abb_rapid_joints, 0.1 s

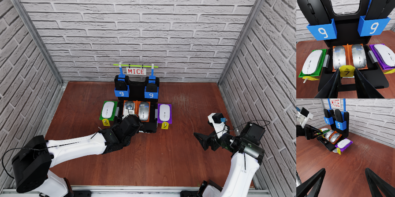R joints -37 51 48 -57 -62 -57, 235 -294 242, 72 56 -41, 61 -79 -1, 92. L joints -54 90 56 -1 -43 -22, 338 30 180, 90 -8 -44, -12 -99 -6, 35. Camera -119 -43 881, 63 -1 -77, 0 -100 2
T_ROB_R: MoveAbsJ [-36.9,50.8,47.9,-57.1,-62.2,-56.9], vmax, fine, tool0;
T_ROB_R: g_MoveTo 91.6;
T_ROB_L: MoveAbsJ [-54.4,90.4,56.2,-1.1,-43.3,-22.1], vmax, fine, tool0;
T_ROB_L: g_MoveTo 35.0;

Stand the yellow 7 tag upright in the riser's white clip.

T_ROB_R: g_MoveTo 92.2;
T_ROB_L: MoveAbsJ [-54.5,94.8,53.5,15.3,-47.7,-19.0], vmax, fine, tool0;
T_ROB_L: g_MoveTo 30.3;
